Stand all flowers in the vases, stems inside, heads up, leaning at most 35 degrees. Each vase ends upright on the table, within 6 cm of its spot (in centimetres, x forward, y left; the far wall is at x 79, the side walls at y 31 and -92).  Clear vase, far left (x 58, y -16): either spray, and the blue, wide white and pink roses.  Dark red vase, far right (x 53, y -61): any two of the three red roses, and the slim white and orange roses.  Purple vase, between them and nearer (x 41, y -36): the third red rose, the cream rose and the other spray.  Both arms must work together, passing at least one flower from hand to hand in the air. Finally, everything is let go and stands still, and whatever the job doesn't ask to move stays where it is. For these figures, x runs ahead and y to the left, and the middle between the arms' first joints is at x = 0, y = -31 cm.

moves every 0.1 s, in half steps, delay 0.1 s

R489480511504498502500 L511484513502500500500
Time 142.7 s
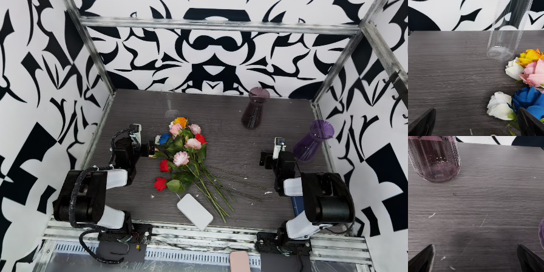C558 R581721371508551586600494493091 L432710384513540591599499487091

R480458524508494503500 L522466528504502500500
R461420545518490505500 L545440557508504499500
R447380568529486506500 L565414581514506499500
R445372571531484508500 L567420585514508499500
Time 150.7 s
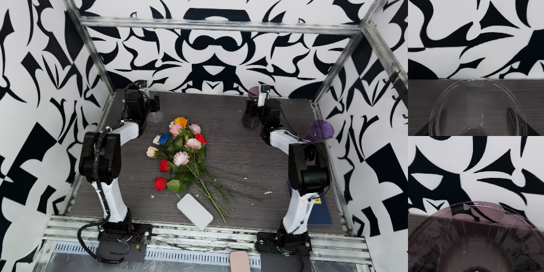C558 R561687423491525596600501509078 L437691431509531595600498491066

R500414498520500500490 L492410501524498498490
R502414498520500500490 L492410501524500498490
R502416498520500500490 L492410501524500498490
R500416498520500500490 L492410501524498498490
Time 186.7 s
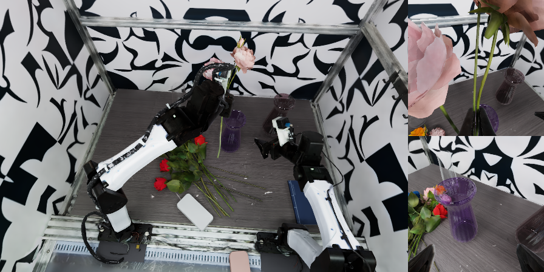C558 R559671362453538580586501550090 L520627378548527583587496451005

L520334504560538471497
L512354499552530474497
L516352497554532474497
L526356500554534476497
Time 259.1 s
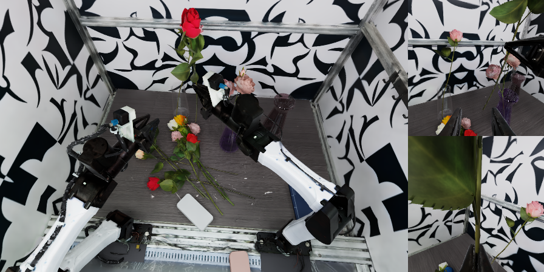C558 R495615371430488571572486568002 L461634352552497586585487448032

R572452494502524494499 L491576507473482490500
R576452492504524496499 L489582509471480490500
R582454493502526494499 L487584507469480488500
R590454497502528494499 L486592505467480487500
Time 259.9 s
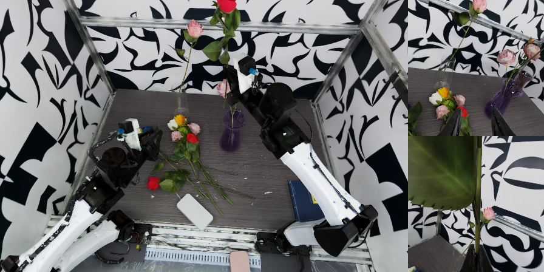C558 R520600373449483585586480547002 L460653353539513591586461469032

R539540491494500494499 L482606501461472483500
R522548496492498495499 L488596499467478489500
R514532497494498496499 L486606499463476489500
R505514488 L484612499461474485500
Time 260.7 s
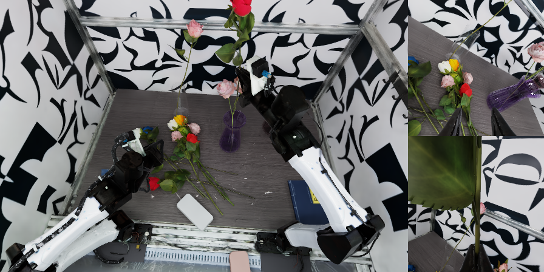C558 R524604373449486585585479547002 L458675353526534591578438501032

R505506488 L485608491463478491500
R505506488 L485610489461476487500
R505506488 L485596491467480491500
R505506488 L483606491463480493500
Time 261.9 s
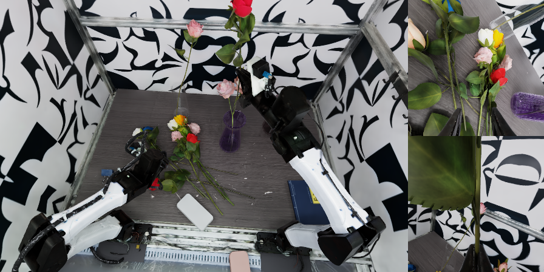C558 R525604373449486585585479548002 L456703355512563577567438541032

R501506492 L486534499487496509500
R502504494 L486530503487496509500
R502504496 L486526505487494509500
R504504498 L490524505489496509500
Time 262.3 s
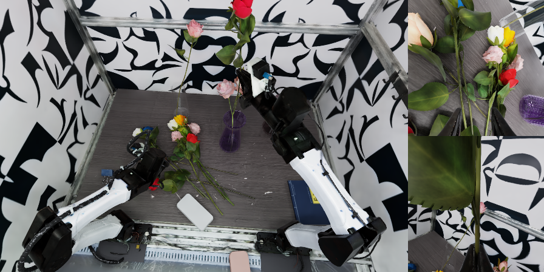C558 R525604372449486585585479548002 L456706356509567574567441545032

R504504498 L490522501489496509500
R502504496 L488520497491496509500
R502504496 L488514497493498507500
R502504496 L488512495494498506500
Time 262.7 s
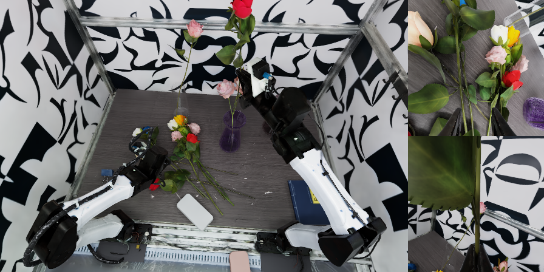C558 R525604372449486585585479548002 L456707357508568573568443546032

R502504496 L487512493494498506500
R502504496 L489512493494498506500
R502504496 L489512493494498506500
R504504496 L489512493494498506500
R502504496 L489512493494498506500
R502504496 L489512493494498506500
R502504496 L489512493494498506500
R504504498 L489510493494500506500
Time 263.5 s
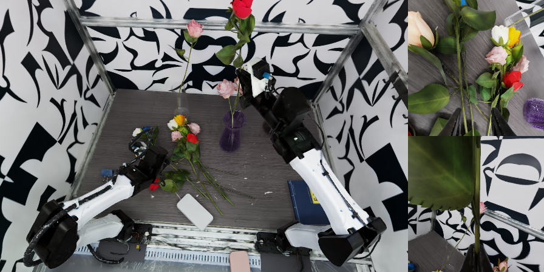C558 R525604372449486585585479548002 L455708357507569572568444547032

R504504498 L492508495496500506500
R502504498 L494504498
R502504496 L494502500
R502504498 L494500500
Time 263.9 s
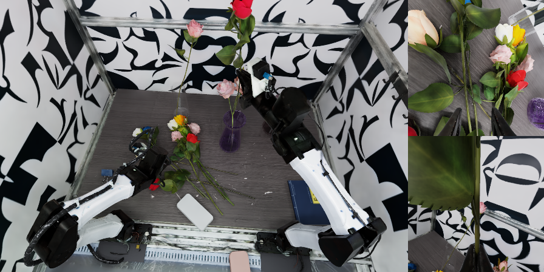C558 R525604372449486585585479548002 L455709356506570571569446548032

R502502498 L494500500
L494500500
L496500500
L496500500
L496500500
L496500500
L494500500
L496500500
R500504500
R500504500
R500504502
R500504502
R500514502 L493512511494496504500
R500526504 L489526519491494507500
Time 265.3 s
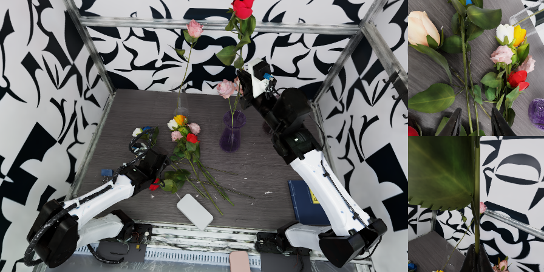C558 R525605372449486585585479548002 L454709357505571571569446549032

R502546506 L486546531483490511495
R503552508500500500499 L485558537477488514495
R505560510 L491556541479488512500
R507560511506500504499 L493550539481490510500
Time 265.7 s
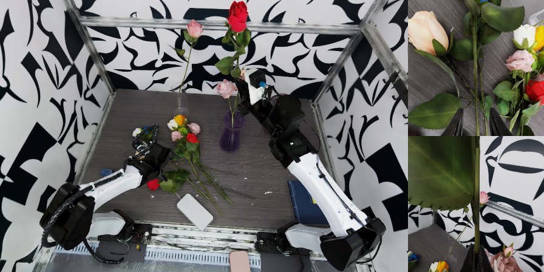C558 R525617373449492586585479549002 L452718362494579561569459559028

R506534506508500503499 L496532522488494505500
R504532506510500505499 L497522514492496503500
R504530506514500505499 L499516508494498502500
R507536507512500505499 L499516508
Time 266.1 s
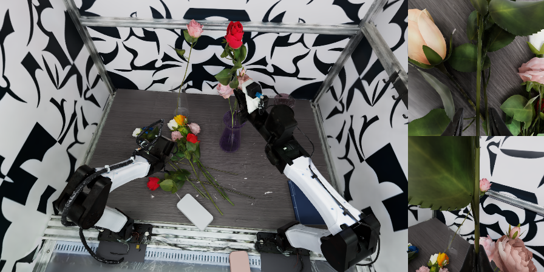C558 R526628374449492586585479549002 L451722366490582557569465563028

R507550511510500503499 L498514504
R505548514510498505499 L500508498
R503552514510498505499 L502504498
R504562522504498506499 L502504498
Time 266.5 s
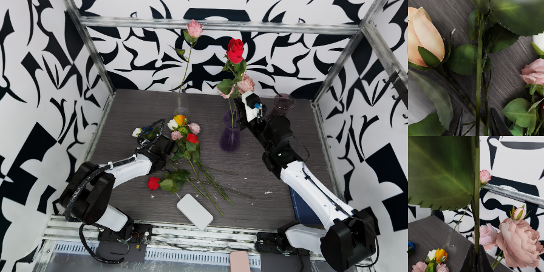C558 R527639375449491586585479548002 L451723366489582556569466564028

R506568528501498508499 L502504498
R506552526501498510499 L502504498
R513552533493496517499 L502504498
R519548539486496523499 L502504498
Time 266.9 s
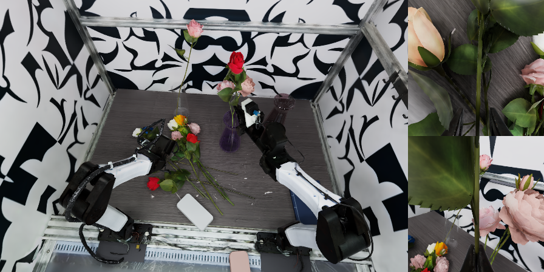C558 R529650378450492586586484549002 L451723366489582556569466564028

R516534531489496519499 L502504498
R514540531484496521499
R512538529482494522499
R513542533480494522499
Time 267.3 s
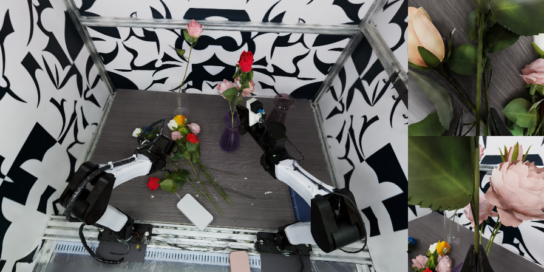C558 R533655383450494586587496550002 L451724366489582556569466564028

R510534525485496515499
R504528520489494513499
R501520516493494511499
R503524518493496511499
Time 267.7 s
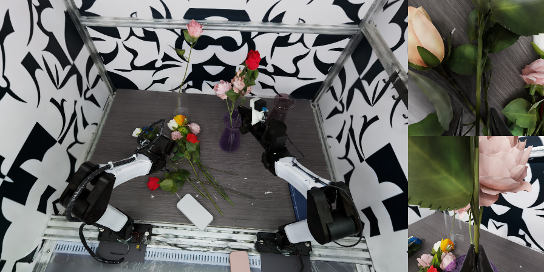C558 R535660386450497586586507551002 L451723366489582556569466564028

R501528518493496509499
R501526516493498507499
R499520512494498504499
R499524510
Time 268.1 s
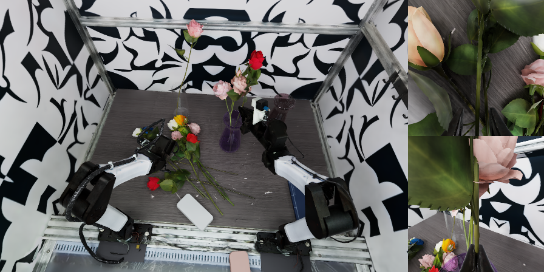C558 R536662387450498586586511550002 L451723366489582556568466564028

R499528510
R499532510
R499530508
R499522508
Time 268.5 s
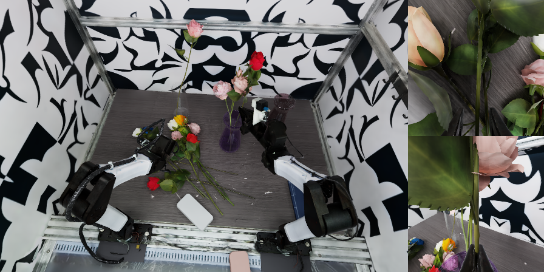C558 R536664388449498586585512550002 L451723366489582556568466564028

R498516506
R498514506
R498516506
R499516508
R499516508
R499516508
R499516508
R499516508
R498514506
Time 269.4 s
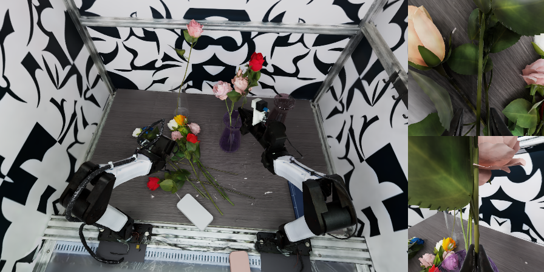C558 R536665388449498586585512551002 L451724366489582556569466564028

R500506502
hold
hold
hold
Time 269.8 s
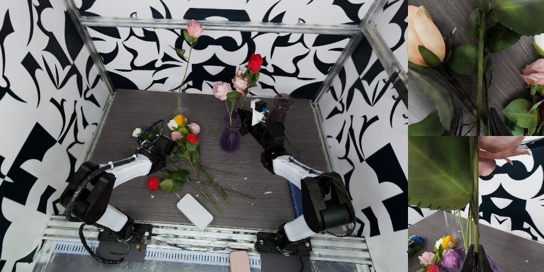C558 R536666389449499586585513551002 L451724366489582556569466564028

hold
R500498500500500502540 L500500500500500500473
R500498500500500502540 L500500500500500500473
R500500500500500500531 L500500500500500500489
R500502500498500500506
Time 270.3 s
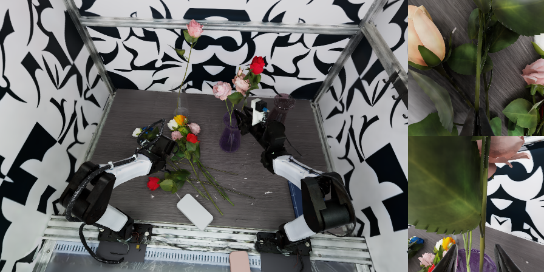C558 R536666389449498586585513551043 L451724366489582556569466564002

hold
hold
hold
hold
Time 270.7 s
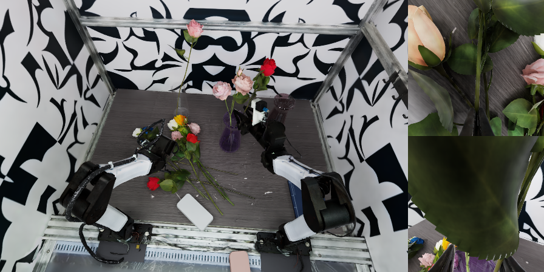C558 R536666389449498586585513551046 L451724366489582556569466564002

R513500481 L498482502504500504499
R523498460 L494466504507500509499
R537492435 L487446511511500515499
R542476422500498498500 L481426518518500519499
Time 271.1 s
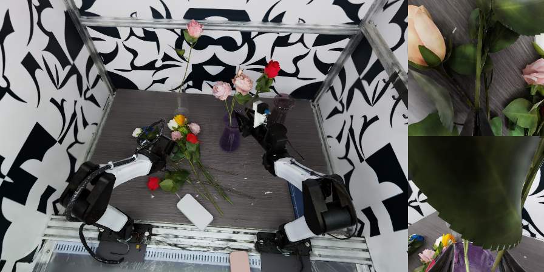C558 R539668384450500586586514550046 L451723366488582555569467564002

R540474425 L478416524522500520499
R540490429493496493500 L474400530526500526499
R541514431483496485500 L470390532528500530499
R530526449481496483500 L476402528524500526499
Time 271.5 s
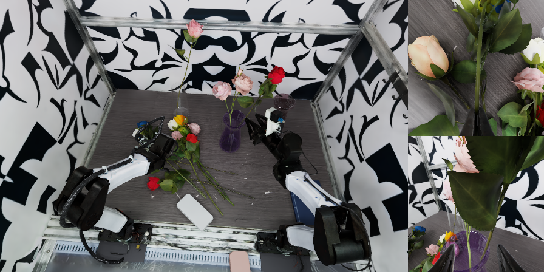C558 R548662373450498587586512550046 L448714368481576562572468562002

R529540458474496476500 L474398528524500526499
R529558464466494471500 L472392526524500530499
R524556472468496472500 L476406522522500526499
R524542470468494470500 L466402531522500522499
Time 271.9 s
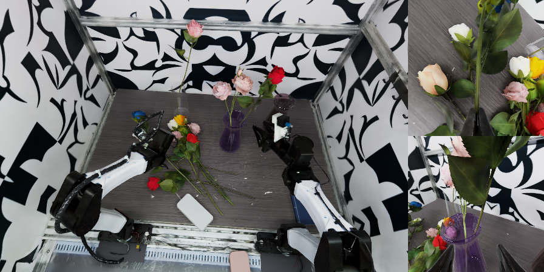C558 R554667367451514586587508548046 L445704372474568568575470559002

R526534468469494468500 L455404538520500519499
R520524472476494474500 L461418535515498515499
R518522472478494476500 L461408545519500513499
R512524473478494478500 L470402551519506513499
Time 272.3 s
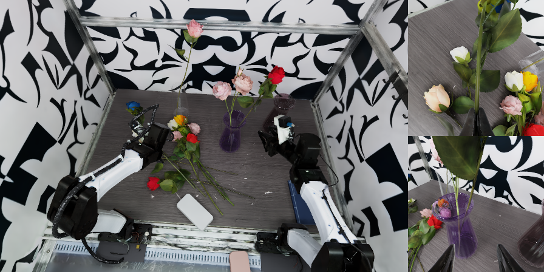C558 R558670365453529583588503548046 L440697375470564571578473557002

R508516477483494483500 L476410546519506509499
R505506482489494489500 L492396549527510508499
R499500486495494492500 L510388547531516510499
R495492488500496496500 L516380549535518509499
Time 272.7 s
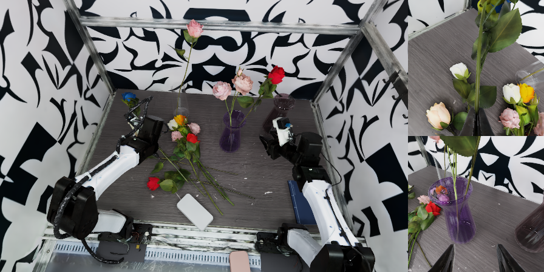C558 R560674363455539580587502549046 L437690381469559574581476553002

R495484492 L520364553541518509499
R495484492 L522358552543520511499
R496486494 L526352554545520510499
R496486494 L519374541539514507499
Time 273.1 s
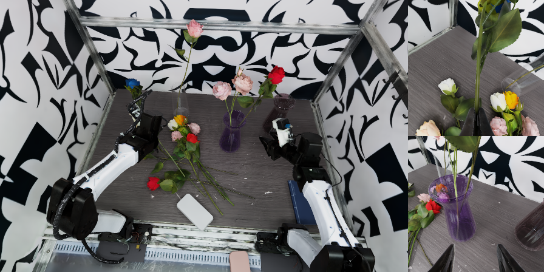C558 R560674363455538580587501549046 L440679387473548583587475543002

R496486494 L521372540539516507499
R496486494 L523368540539516509499
R496486494 L528356544543520509499
R496486494 L523374536539516505499
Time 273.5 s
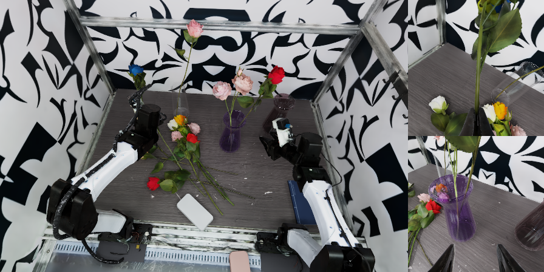C558 R560674362455539580587502549046 L443668392477537590591476533002

R496486494 L523378538539516507499
R496488496 L525378540539518509499
R496492498 L528362546543520511499
L519378535537514507499
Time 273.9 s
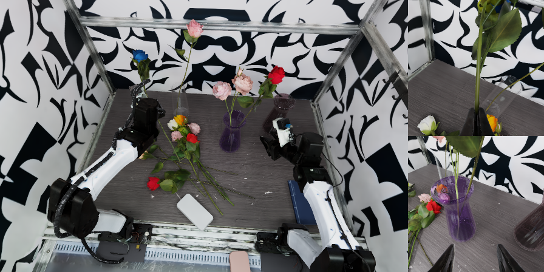C558 R560673362455538580587500549046 L447658397484526595595477522002

L519372533539514507499
L521368532541516507499
L525358540545520508499
L518376529539516505499
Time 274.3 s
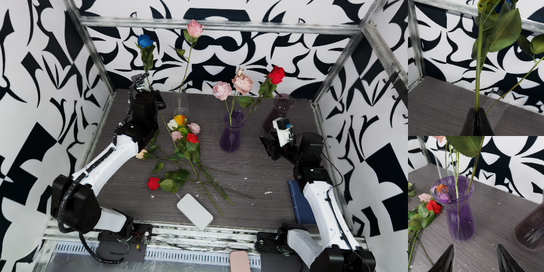C558 R560672362455538580587500549046 L450648403490515598597480513002

L520370526541516507499
L522364526541518509499
L525352532547520510499
L518372521541516507499
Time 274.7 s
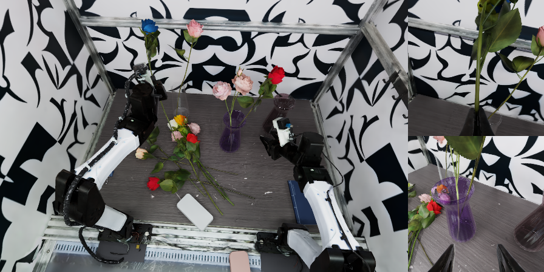C558 R559672362454538580587500549046 L453638408497504600599484504002

L520370519541516507499
L522364518543518509499
L524350524547520510499
L517372513541516507499
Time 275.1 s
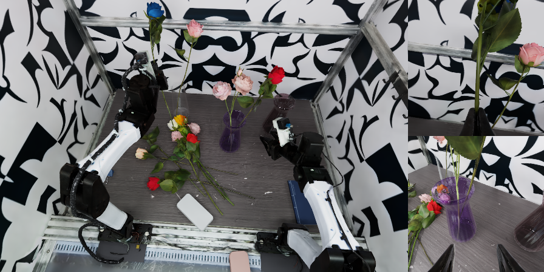C558 R559672362454538580587500549046 L456628414504493600599489495002

L519370509541518507499
L521366510543520509499
L524352518547522510499
L517374507541516509499
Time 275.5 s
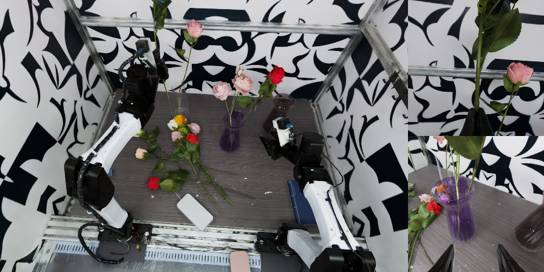C558 R559672362454538580587500549046 L459617419513482598599494486002

L521378506541516509499
L525380508539518509499
L525374514541518509499
L525396516537514509499
